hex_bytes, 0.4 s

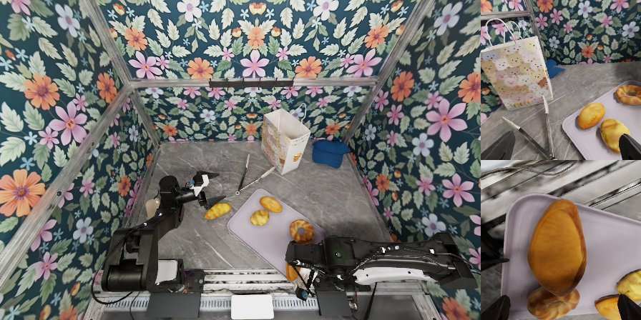R 211 782 171, -12 97 21, -92 -19 35, 93. L -89 655 406, 94 3 33, 31 20 -93, 93. Camera 881, -1 77 63, 100 1 0

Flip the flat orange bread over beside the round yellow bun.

7FC8007F47EB7FD80000080080080080080080000A
